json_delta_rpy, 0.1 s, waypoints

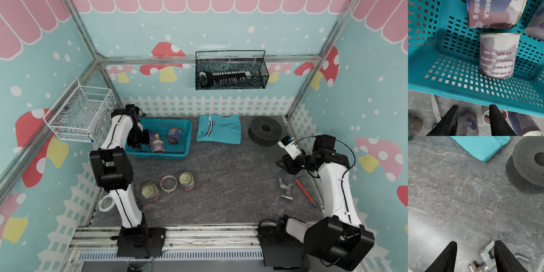R 266 -317 208, 51 36 -78, 57 -82 0, 41. L 388 339 150, 6 -7 -100, 28 -96 9, 37. Camera -118 42 881, 62 -1 -79, -1 -100 1

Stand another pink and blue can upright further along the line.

{"right": {"position": {"x": -0.8, "y": 0.4, "z": 0.4}, "rotation": {"roll": 0.4, "pitch": 0.5, "yaw": -0.2}, "grip": 0.44}, "left": {"position": {"x": 46.2, "y": -14.0, "z": -10.2}, "rotation": {"roll": -4.0, "pitch": -0.5, "yaw": 0.0}, "grip": 0.41}}
